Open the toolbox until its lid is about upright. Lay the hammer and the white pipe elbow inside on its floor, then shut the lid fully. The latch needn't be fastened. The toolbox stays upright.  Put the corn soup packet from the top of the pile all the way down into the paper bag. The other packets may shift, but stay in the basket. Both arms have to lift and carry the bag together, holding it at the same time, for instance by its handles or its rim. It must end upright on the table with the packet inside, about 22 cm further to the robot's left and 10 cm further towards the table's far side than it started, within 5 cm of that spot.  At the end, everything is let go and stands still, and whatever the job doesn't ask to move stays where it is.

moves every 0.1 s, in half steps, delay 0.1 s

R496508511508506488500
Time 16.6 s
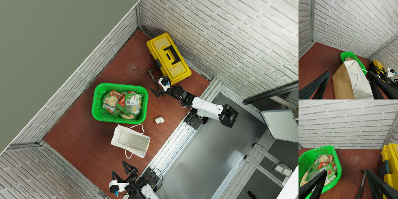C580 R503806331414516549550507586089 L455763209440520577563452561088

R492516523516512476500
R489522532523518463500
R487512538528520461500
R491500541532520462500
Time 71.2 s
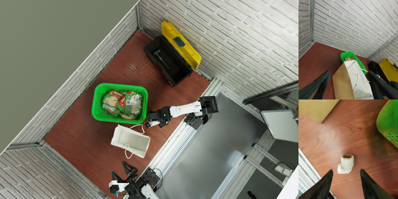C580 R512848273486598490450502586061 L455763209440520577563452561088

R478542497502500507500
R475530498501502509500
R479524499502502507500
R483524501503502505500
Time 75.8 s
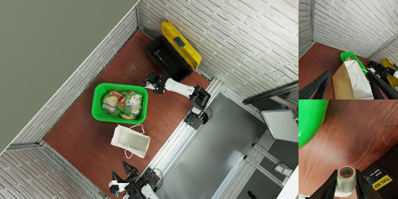C580 R511845332492599510513491599039 L455763209440520577563452561088

R498482520502510501490
R499484515502506501490
R501484511
R499484508
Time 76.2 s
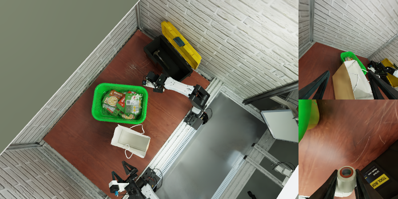C580 R511845333493599511515490598039 L455763209440520577563452561088

R499484508
R499484508
R499488508
R501492504
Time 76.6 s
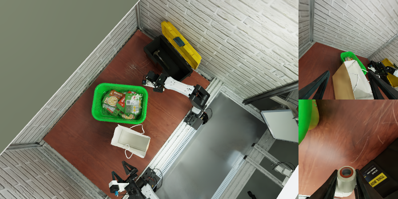C580 R511843334493599511516490598039 L455763209440520577563452561088

R502496501
hold
hold
hold
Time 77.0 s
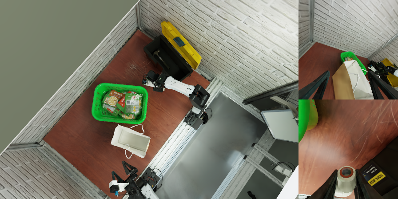C580 R511843334493599511516490598039 L455763209440520577563452561088

hold
R475484511507514498490
R451468520512528496490
R454442544521536492490
R476430553525540489490
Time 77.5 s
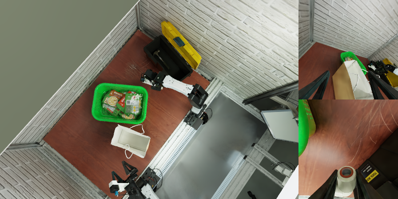C580 R504837339493598518526484595039 L455763209440520577563452561088

R529426566524538485490
R563428578523536480490
R583446574517530480490
R587460567513526481490
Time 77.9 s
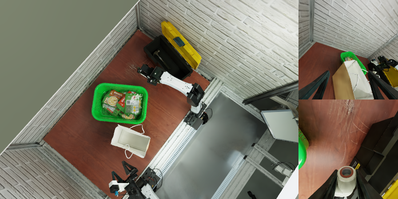C580 R505825349499596529540473588039 L455763209440520577563452561088

R570476544508518484490
R566480536502516488490
R569478540501516492490
R562482535499514496490
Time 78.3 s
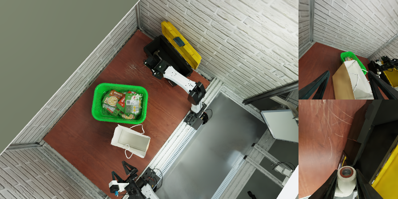C580 R516821358509594532549468581039 L455763209440520577563452561088

R566496530494514500490
R565506519490514505490
R558518509485514512490
R555528499482514515490
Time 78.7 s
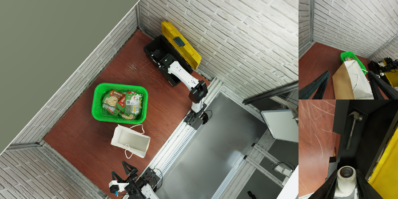C580 R527821364513595527559471575039 L455763209440520577563452561088

R539540490478512522490
R530548485478512529490
R521554480477512532490
R515554480478512535490
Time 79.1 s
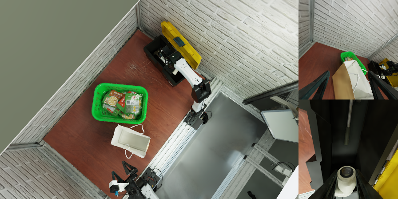C580 R537829364509599514569484570039 L455763209440520577563452561088

R504550480482510534490
R498550480485508533490
R494554481490506530490
R490558484493504527490
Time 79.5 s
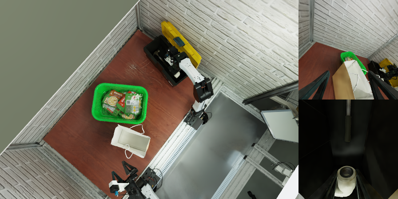C580 R542840361496600501578502563039 L455763209440520577563452561088

R489556490497500522490
R485548495501498517490
R483532501504496514490
R485532499503496509490
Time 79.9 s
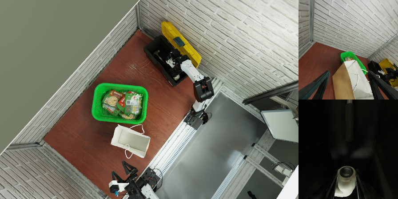C580 R542847360491600499579508561039 L455763209440520577563452561088

R491534497501496509490
R492538493500496506490
R492538491498496506490
R494532492496496505490
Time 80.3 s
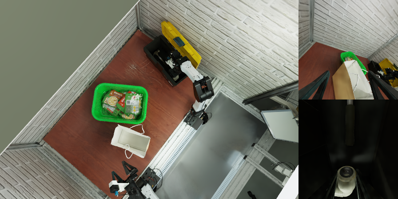C580 R541850360488599502579508561039 L455763209440520577563452561088

R494532492496496505490
R495534490495496503490
R496536486495496503490
R496534488495496503490
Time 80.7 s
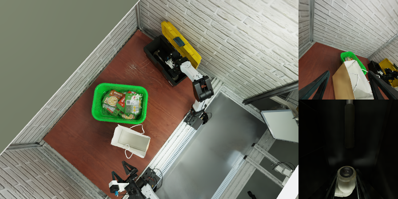C580 R541853361488599503579508561039 L455763209440520577563452561088

R496528486495496503490
R496522488495496503490
R496520486495496503518
R497520484495496503518
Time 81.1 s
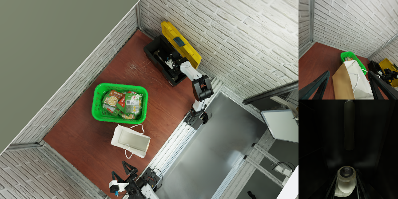C580 R541854361488599503579508561039 L455763209440520577563452561088

R497520484493496502516
R499520483493496502500
R499516485493496502500
R499510489
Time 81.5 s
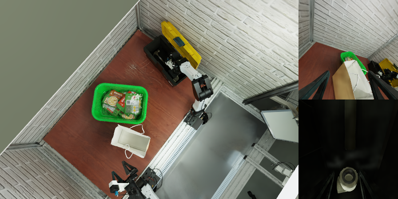C580 R541856360487599501578509561055 L455763209440520577563452561088

R497504495
hold
hold
hold
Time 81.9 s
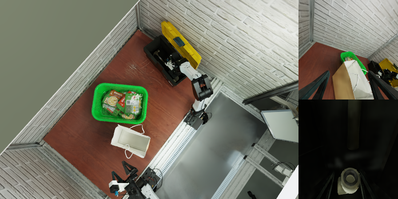C580 R540856359486599500578511562055 L455763209440520577563452561088

hold
R503480499
R503458499
R504438501
R502420507
R506412506510500501500
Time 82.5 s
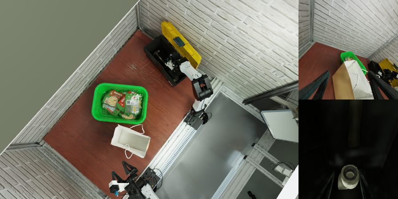C580 R540853359487599498577511562055 L455763209440520577563452561088

R513410500513500498500
R521416492520502496500
R530422491526502492500
R534422492533502488500
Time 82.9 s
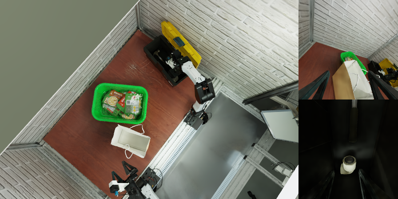C580 R541844359487599503577509563055 L455763209440520577563452561088

R540428488539502485500
R531422495543498485500
R519412506549494485500
R503396524552488488500
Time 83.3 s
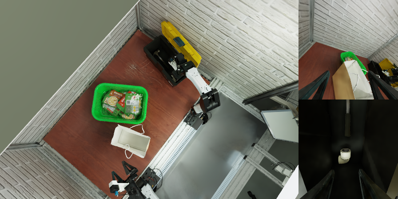C580 R545834356491598519576495564055 L455763209440520577563452561088

R492388531554484488500
R486376537556482489500
R480362542559480492500
R486356537561480493500
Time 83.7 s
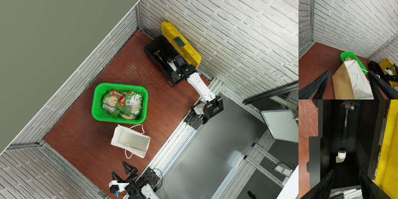C580 R543819358492591540567475570055 L455763209440520577563452561088

R494356532563482493500
R506360525564484492495
R513362523564484492495
R515364526566486490495
